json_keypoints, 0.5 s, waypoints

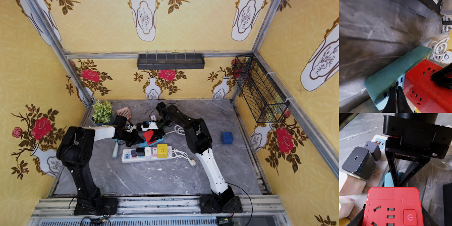R 361 62 79, -31 69 -66, 92 38 -3, 59. L 350 113 44, 10 -71 -69, 26 -65 71, 0. Camera -134 -62 882, 65 0 -76, -1 -100 -1
{"right": {"points": [398.1, -20.4, 157.8, 324.4, 47.1, 80.4, 397.7, 77.5, 77.9]}, "left": {"points": [337.8, 199.0, 127.2, 352.5, 106.9, 51.1, 347.3, 120.0, 36.9]}}

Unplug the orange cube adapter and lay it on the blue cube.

{"right": {"points": [399.0, -20.3, 183.7, 343.3, 59.1, 110.5, 378.6, 74.0, 109.9]}, "left": {"points": [334.5, 201.8, 119.2, 348.0, 114.2, 37.7, 342.0, 127.9, 24.4]}}
